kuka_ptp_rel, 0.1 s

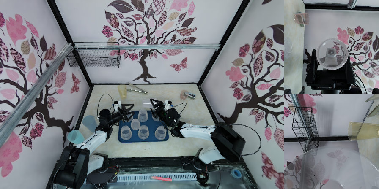R joints 45 85 34 50 9 90, 331 -16 229, 82 58 -1, -1 0 -100, 73. L joints -15 68 22 46 47 -91, 286 116 230, 50 -87 -1, 2 0 100, 84. Camera -132 69 878, 64 -2 -76, -3 -100 1

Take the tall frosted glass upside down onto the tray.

R: GRIP(32.2)
L: PTP_REL {A1 -1.42, A2 1.69, A3 1.46, A4 0.49, A5 -2.24, A6 0.37}
L: GRIP(84.5)
